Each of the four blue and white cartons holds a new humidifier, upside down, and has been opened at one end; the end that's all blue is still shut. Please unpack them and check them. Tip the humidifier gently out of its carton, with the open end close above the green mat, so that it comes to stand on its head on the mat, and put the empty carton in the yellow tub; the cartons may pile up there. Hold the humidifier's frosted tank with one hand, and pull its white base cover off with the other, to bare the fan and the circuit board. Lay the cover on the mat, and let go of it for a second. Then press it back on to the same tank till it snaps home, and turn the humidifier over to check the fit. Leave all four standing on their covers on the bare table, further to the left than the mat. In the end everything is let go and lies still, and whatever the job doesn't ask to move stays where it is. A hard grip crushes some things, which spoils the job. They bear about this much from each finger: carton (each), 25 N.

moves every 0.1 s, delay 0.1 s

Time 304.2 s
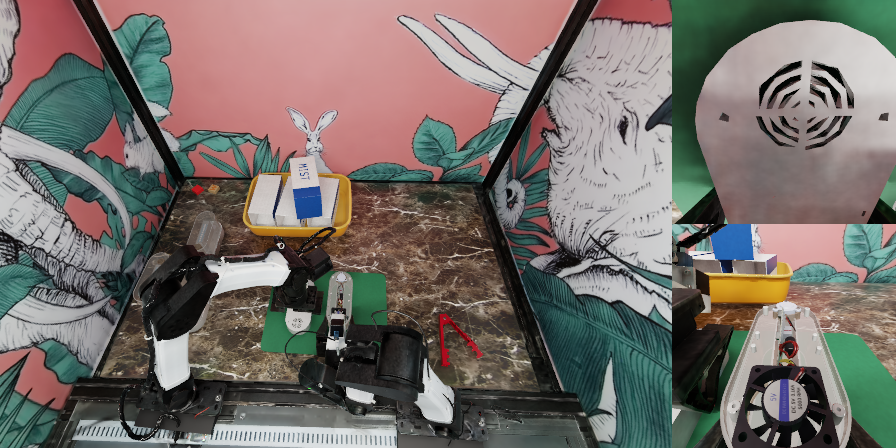C553 R502710330507520598600498493061 L475717335496599490599503490086

R501502500
R501503500
R501502500
R501502499 L501501500499500500460
R501502500 L501500500499500500460
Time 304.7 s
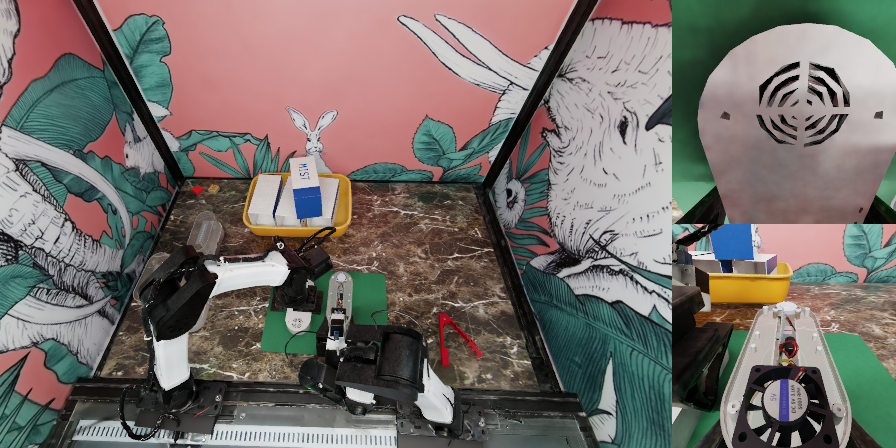C553 R502710330507520598600498493061 L475717335497599490600502490078

R501502500 L500501500500500501460
R501502500 L500500500500500500460
R501502500 L500501501500499500460
R501502500
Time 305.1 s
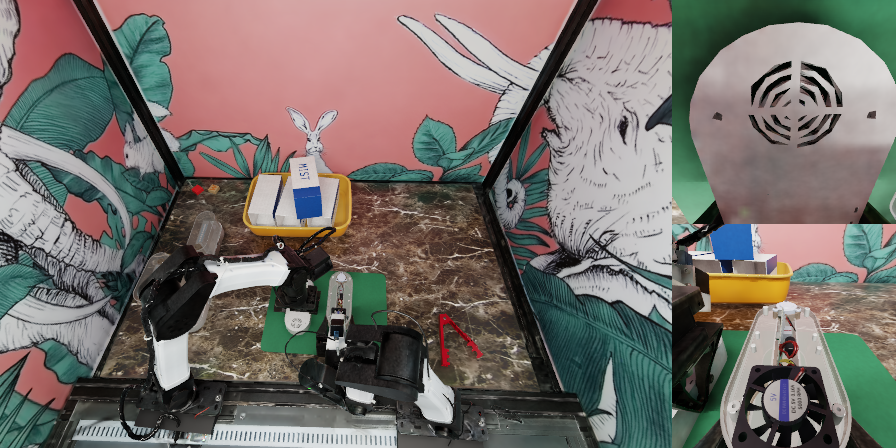C553 R502710330507520598600498493061 L475717335496599490599503490070

R501502499
R501502500 L498501498499500501490
R501502500 L496500496498500503490
R501502500 L491492494496500505490
R501502499 L487484491495500507490
R501502500 L490463496496500505490
R501502500 L496445502498499503490
R501502500 L507433509501498499490
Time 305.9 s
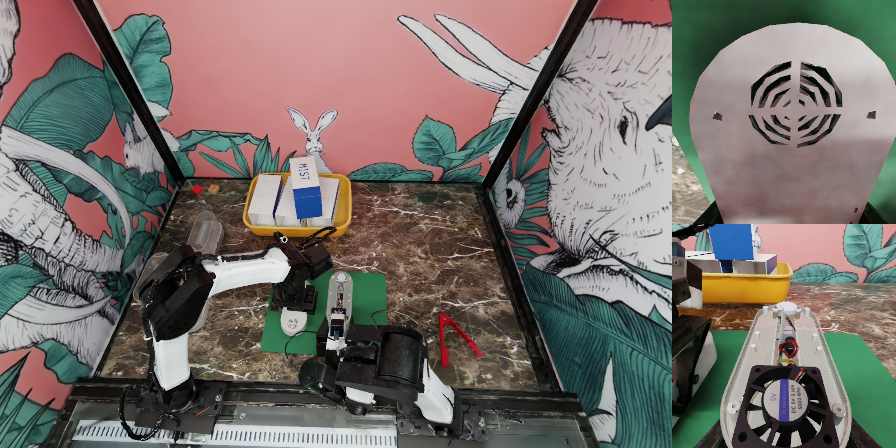C553 R502710330507520598600498493061 L473711334491599486599507490070

R501503500 L513430512503497497490
R501502500 L520452504501497499490
R501502500 L526473496499497502490
R501502500 L523493491497497504490
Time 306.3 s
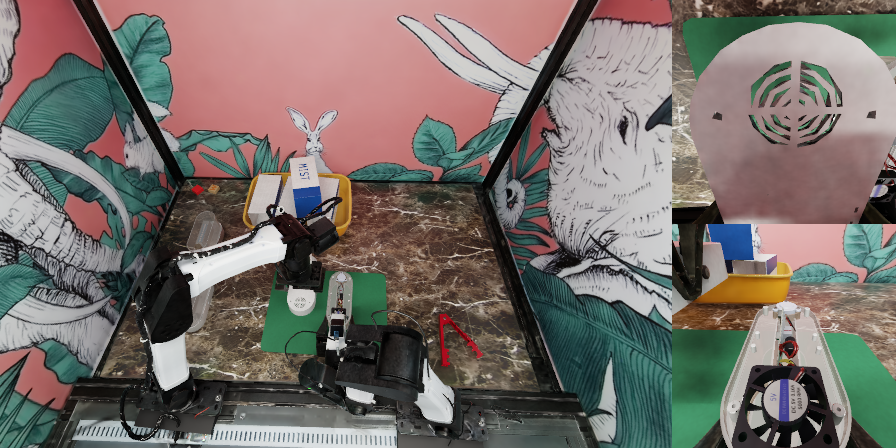C553 R502710330507520598600498493061 L481688339499600492600500492070

R501502500 L528507489496499505490
R501503499 L531510492497499504490
R501502500 L537506496
R501502500 L540506496500499500490
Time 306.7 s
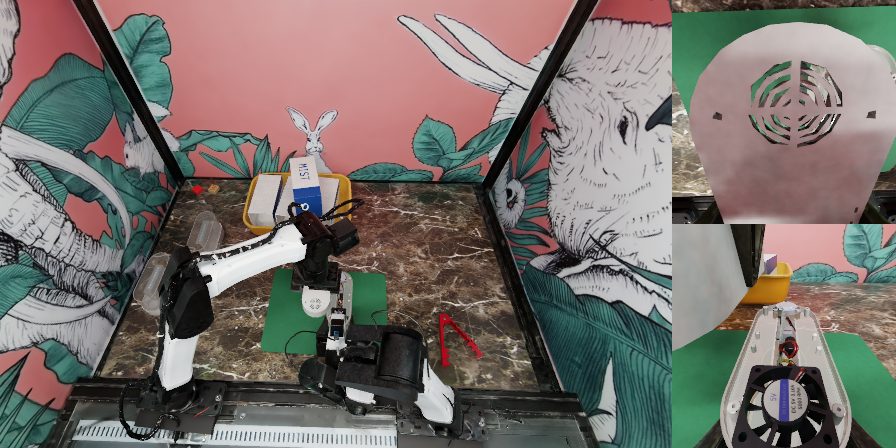C553 R502710330507520598600498493061 L492689337497599490599502490070

R501502500 L535508496
R501502500 L529510496500499501490
R501502500 L518510497
R501502500 L509515495
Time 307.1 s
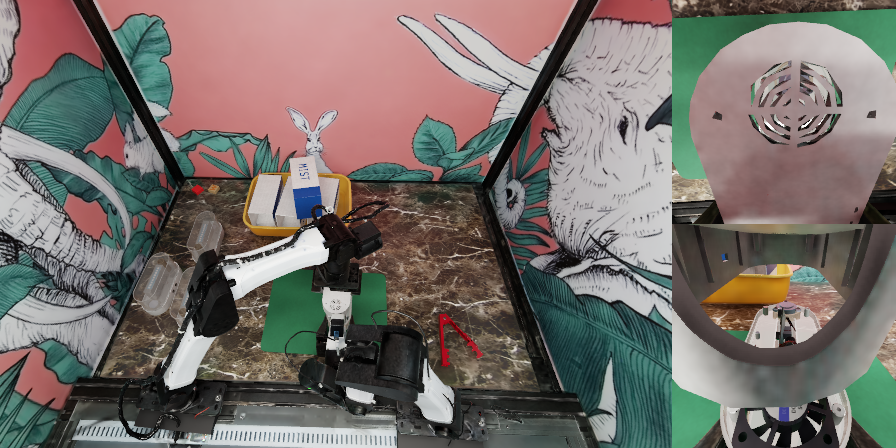C553 R502710330507520598600498493061 L503690336498600491599501489070

R501502500 L502518494
R501502500 L501521495
R501502500 L501518496
R501502500 L504514498
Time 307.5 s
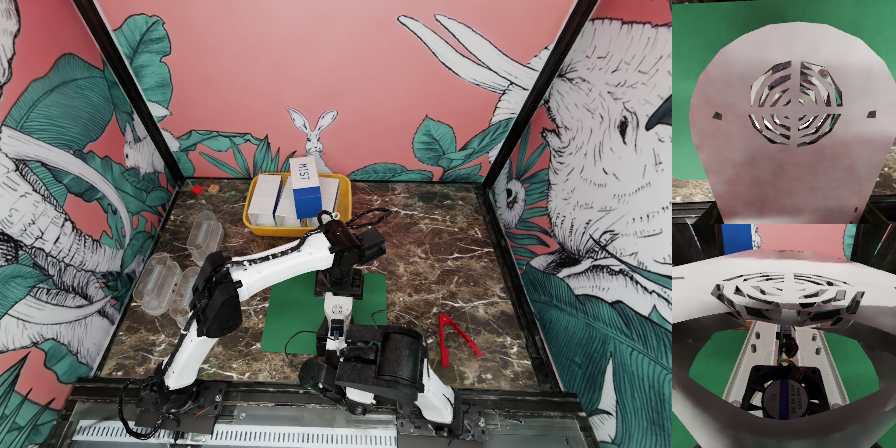C553 R502710330507520598600498493061 L502693335496599490599503490070

R501502499 L504512499
R501502499 L503513499
R501502500 L502513499500499500490
R501502500 L503511499
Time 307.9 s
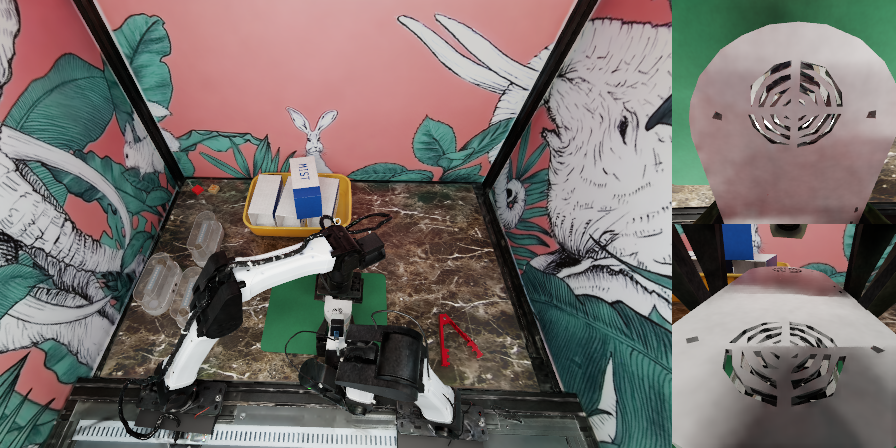C553 R502710330507520598600498493061 L502697334495599489599504490070

R501502500 L503509500
R501502500 L502508499
R501502499 L502506499
R501502500 L502505499
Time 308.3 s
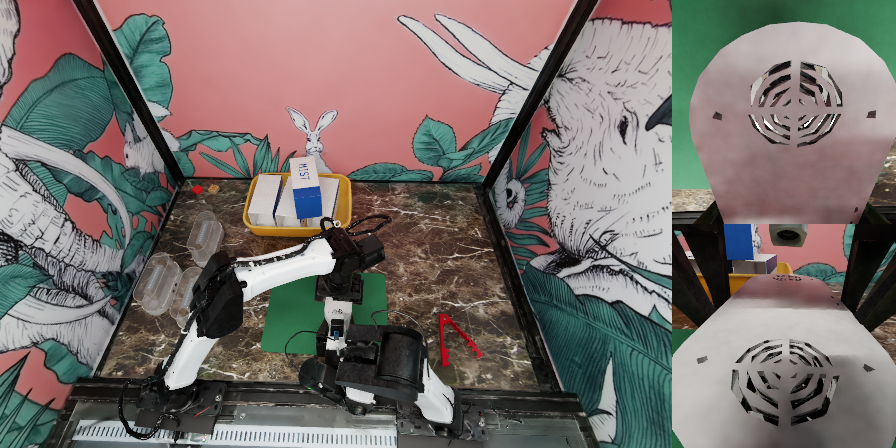C553 R502710330507520598600498493061 L502698334496599490599503490070

R501502500 L502504499
R501502500 L502504499
R501502500 L502503499
R501502500 L501502499
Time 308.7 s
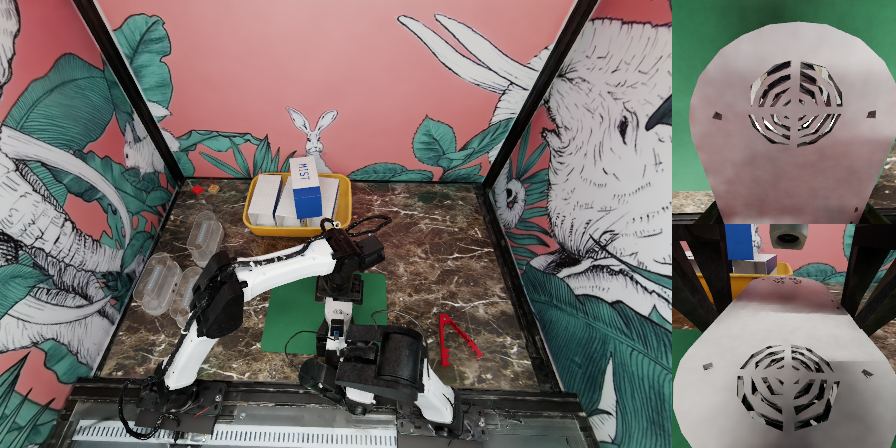C553 R502710330507520598600498493061 L503699334496599490599503490070

R501502499
R501502499
R501502500
R501502500
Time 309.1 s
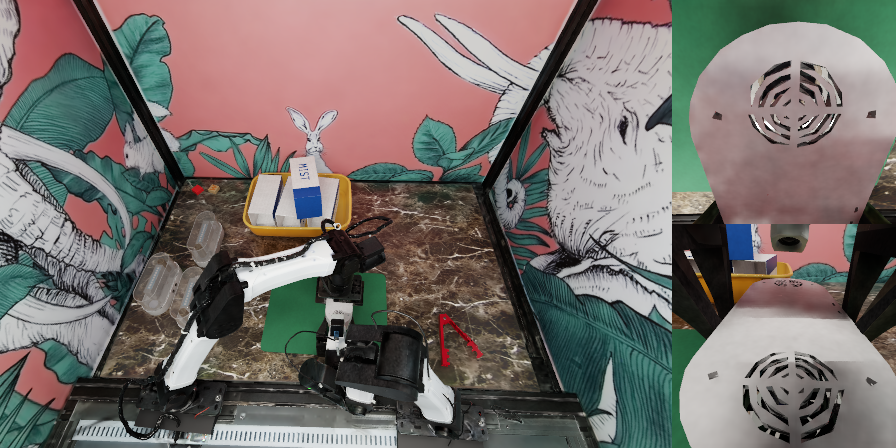C553 R502710330507520598600498493061 L503699334496599490600503491070

R501502500
R501502500 L500501503
R501502500 L500501505
R501502499 L500504505
R501502499 L500506505
R501502500 L499513503499500502490
R501502500 L496520501498500504490
R501502500 L493526499497500506490
R501502500 L490531497496500508490
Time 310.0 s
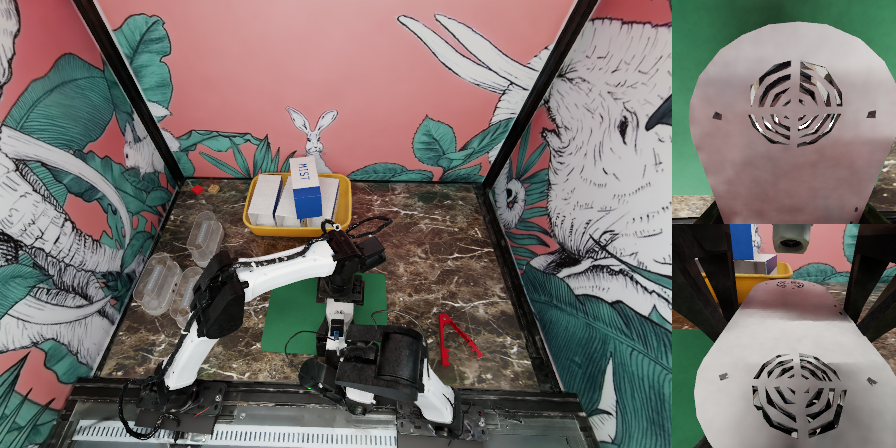C553 R502710330507520598600498493061 L503700335497600491600503491070

R501502500 L489534494494500509490
R501502499 L487538493493500510490
R501502499 L485538491492500511490
R501502500 L483543490491500512490
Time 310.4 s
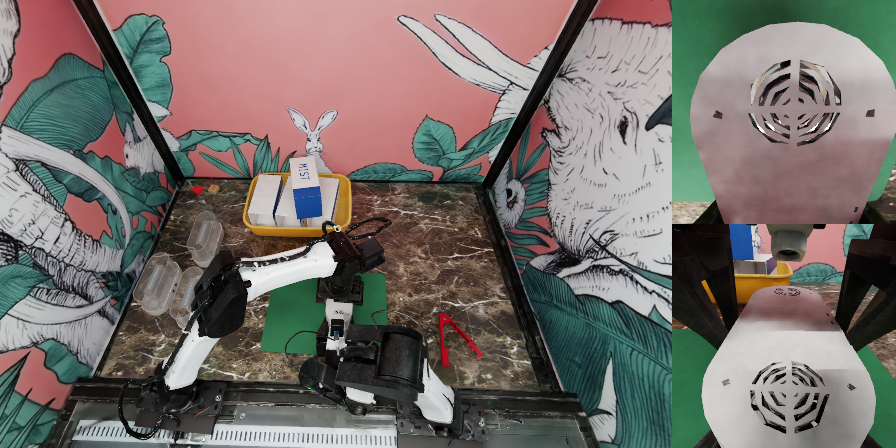C553 R502710330507520598600498493061 L503702335496600491600504491070

L481546489491500514490
L479549488490500515490
L480549488490500515490
L480549488490500514490
L485536492493500511490
L491523495495500507490
L494516496496500504490
L497508498497500502490
L496509498497500502490
L496509498497500502490
L496509498497500503490
L496509498497500503490
L496509498497500502490
L496509498497500502490
L496509498497500503490
L496509498497500503490
L495506497497500503526
L493502496497500503526
R502503499499500497490 L494492496497500502523
R503505499498500495490 L496483496497501501500
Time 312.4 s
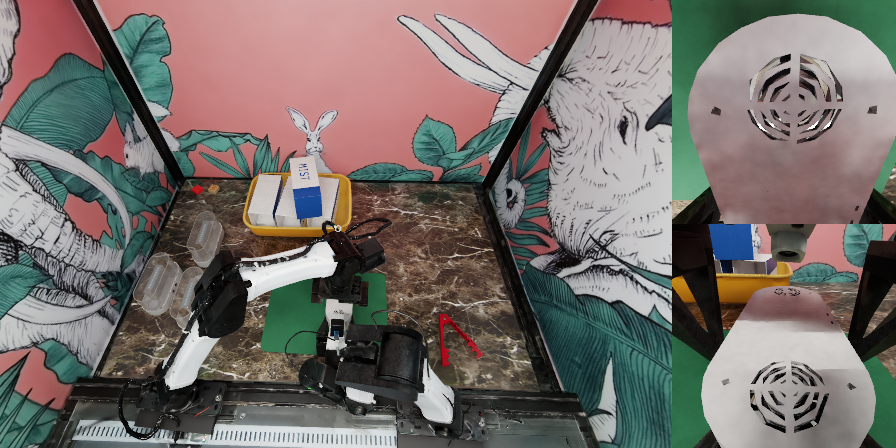C553 R502710330507520598600498493061 L502702335495599490599504491094

R502500499498499496490 L502469501498501495500
R502495499498499496490 L508457507500502489500
R502493499498499497490 L508459508501502487500
R499485500499499503490 L492457510501502483500
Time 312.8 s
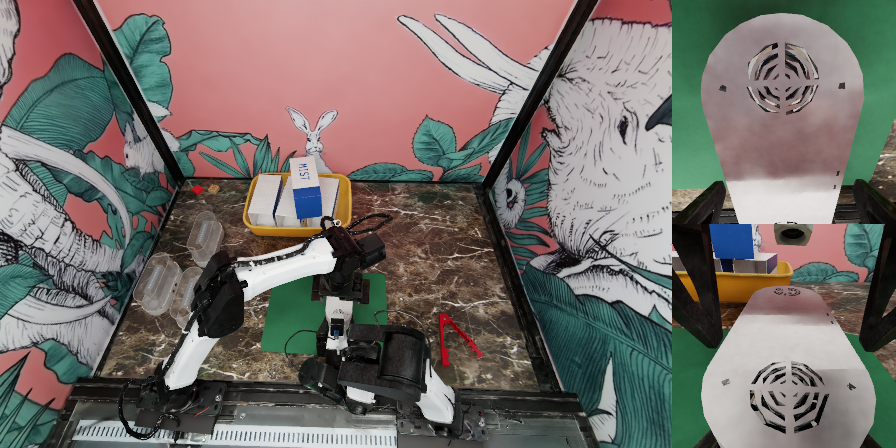C553 R503710330507522597600498494061 L504696334499599489600500490094

R496476500500500510490 L476456513500501479500
R493473501501500517490 L464460515499501477500
R492471502502501523490 L466464517499501475500
R492473504504503523490 L480475514500502478500
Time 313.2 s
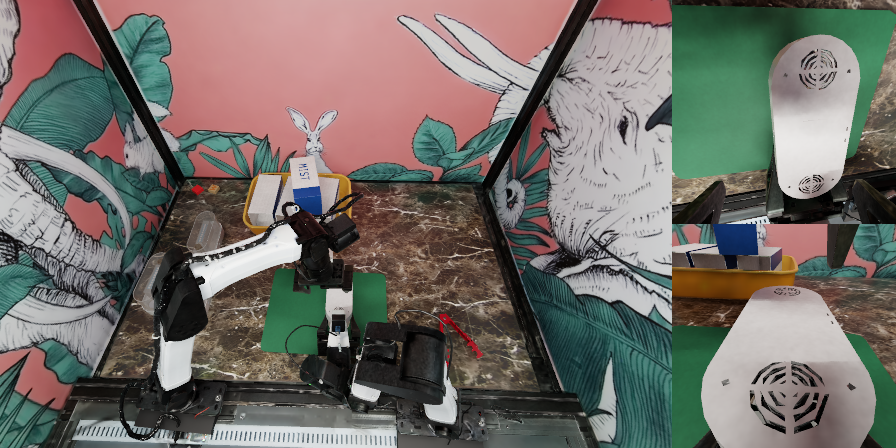C553 R502708330503527596600500497061 L494685337515598488599484493094

R493472505505504527490 L483481512500502477500
R491470506505505531490 L481482513501502475500
R490466507505505536490 L478481516501500473500
R488464508505505540490 L481476520503499471500
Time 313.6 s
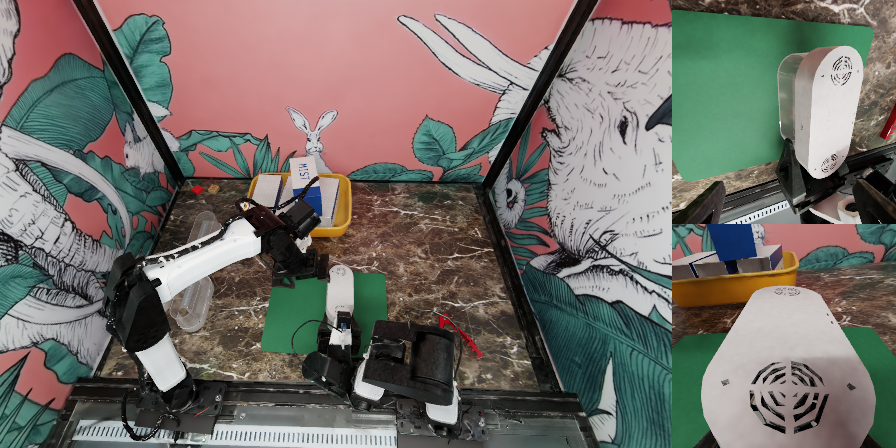C553 R501707331499529596599513497061 L483682340533593485594466497094

R488463509506505541490 L491477519504501469500
R489463508506505541490 L496481516503502469500
R489462508506505541490 L499483515503502469500
R489460508506505541490 L500482516504502468500
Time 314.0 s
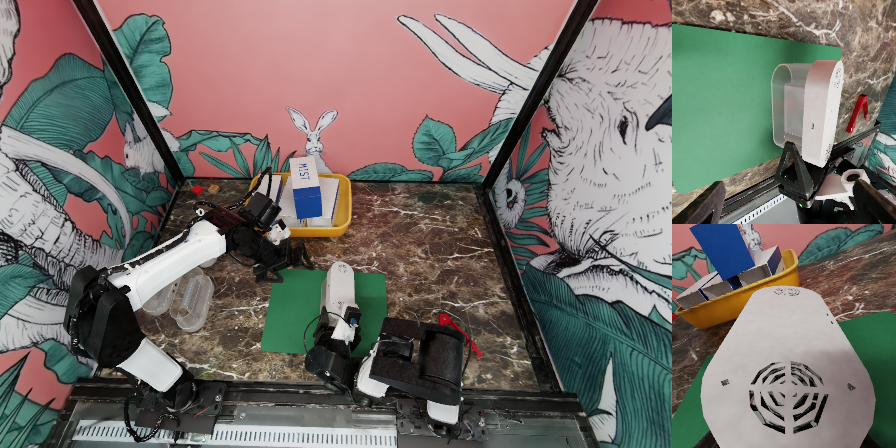C553 R499704332492530595591541495061 L475679345558581487582442505094

R489459509506505542490 L501479517505502467500
R490459509506506542490 L501477517506502466500
R490460509506506541490 L501476518507501466500
R490459508506505541490 L499476517507501467500
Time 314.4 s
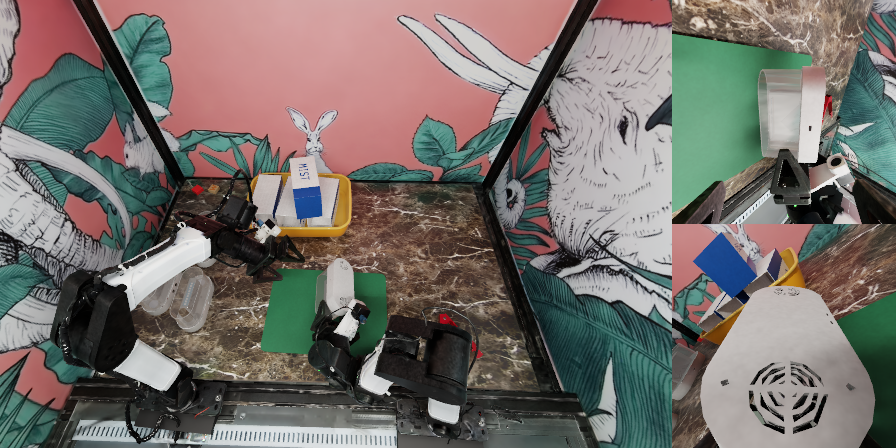C553 R497701334487529595579561492061 L473679348575565488566426509094

R490458509506505542490 L499476515507501470500
R490457509506505542490 L498477514507501473500
R490457509506505542490 L501478510507502480500
R490456508506505542490 L502480507507502486500
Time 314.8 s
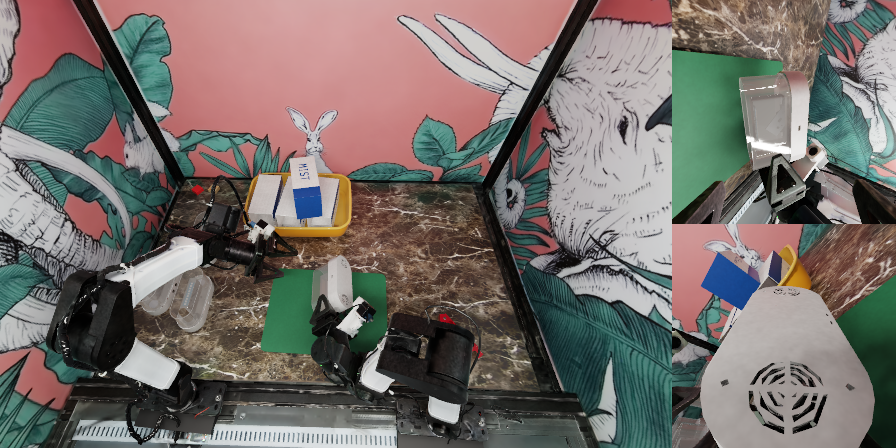C553 R496698336482526595561579490061 L471679351588546491547413511094

R490455508506505542490 L503481506507503491500
R490455509506505542490 L502485504506502493500
R490454510507505543490 L501487503505502494500
R490453510507505544490 L500488504505501495500
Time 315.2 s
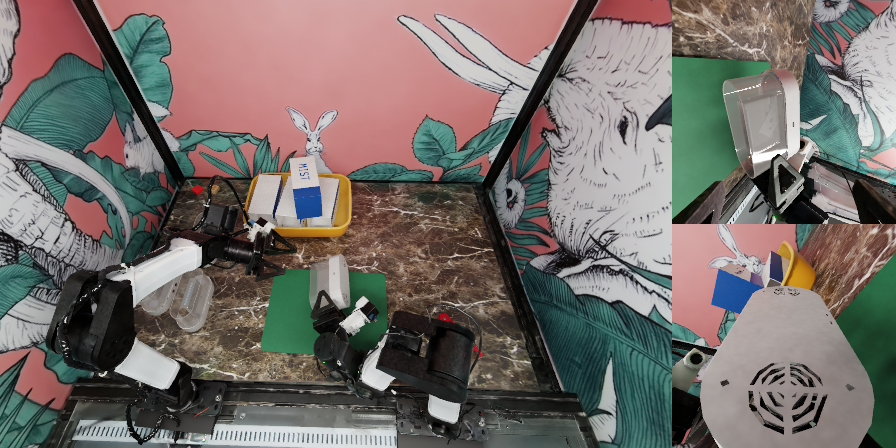C553 R494695338478522595536592487061 L472676352591541491541409509094

R489453510507505544490 L499490503504501496500
R489454509506505543490 L499493502503501498500
R491459508506505535490 L500495501
R492462507506504533490 L500497500
